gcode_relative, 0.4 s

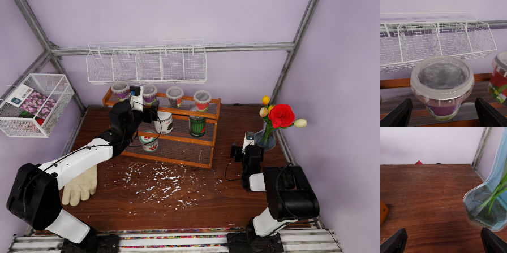R 383 -331 105, 93 -16 -34, -15 -99 7, 92. L 464 99 318, 95 -29 -11, -29 -96 -1, 83. Camera -143 -65 871, 65 -1 -76, -2 -100 0

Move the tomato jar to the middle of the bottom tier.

T2 G91 G1 X-36.5 Y6.6 Z-26.1 A-0.4 B-1.7 C3.2 S91.7
